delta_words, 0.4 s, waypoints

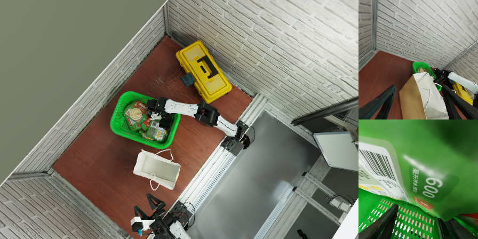R -69 1413 224, 5 94 -33, 22 32 92, 68. L -156 1051 -174, -60 21 77, 63 -47 62, 88. Camera 1443, 0 98 17, 100 0 0

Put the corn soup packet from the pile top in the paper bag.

R left 5 up 4 near 5 tipnear 2 tipleft 2 close 1 L right 0
